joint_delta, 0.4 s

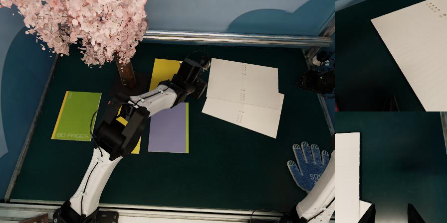R joints -21 134 114 -48 -13 -8, 524 -464 62, 43 9 -90, -14 -98 -16, 41. L joints -32 143 105 -1 4 2, 541 -56 27, 62 -48 -62, -61 -80 1, 0. Camera 5 54 781, 46 2 -89, 5 -100 1

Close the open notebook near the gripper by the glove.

R497486492512490496499 L497525482501509509500
